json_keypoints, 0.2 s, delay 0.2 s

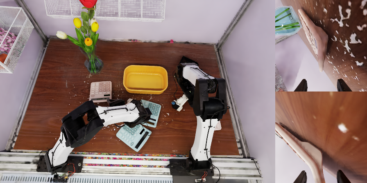R 296 -367 34, -44 -57 -69, 82 5 -57, 45. L 278 97 64, 58 66 -48, -60 -6 -80, 45. Camera -19 -35 840, 44 -1 -90, 2 -100 2
{"right": {"points": [349.6, -298.4, 116.1, 269.7, -369.0, 52.2, 323.1, -365.7, 14.9]}, "left": {"points": [208.9, 17.5, 121.5, 258.9, 94.8, 38.0, 297.7, 98.4, 89.6]}}

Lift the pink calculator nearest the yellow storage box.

{"right": {"points": [342.6, -300.1, 114.7, 258.7, -373.5, 59.3, 309.8, -370.6, 17.5]}, "left": {"points": [208.8, 17.8, 121.7, 258.5, 94.9, 37.6, 297.9, 98.7, 90.0]}}
